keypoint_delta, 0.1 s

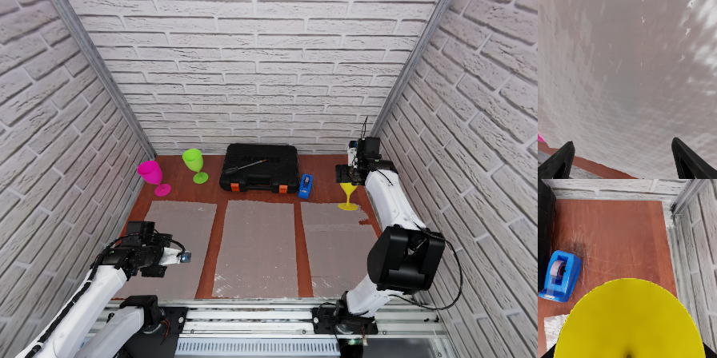R 323 596 506, 13 79 60, 99 -12 -5, 81. L -360 741 247, 0 92 38, -7 38 -92, 89. Camera 805, 1 78 63, 100 -1 0

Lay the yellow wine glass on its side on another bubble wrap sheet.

R499469451513520466488521473 L500500500500501496501498504
